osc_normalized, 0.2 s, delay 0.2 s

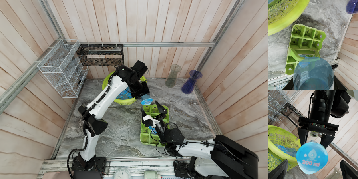R 261 -40 272, 82 47 31, 18 -74 65, 92. L 337 -17 268, 11 -47 -88, 23 -85 48, 47. Camera -51 28 799, 63 4 -77, 6 -100 0

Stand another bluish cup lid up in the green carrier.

[0.040, 0.015, 0.005, -0.001, -0.008, 0.002, -0.97, 0.000, 0.000, 0.000, 0.000, 0.000, 0.000, 0.95]
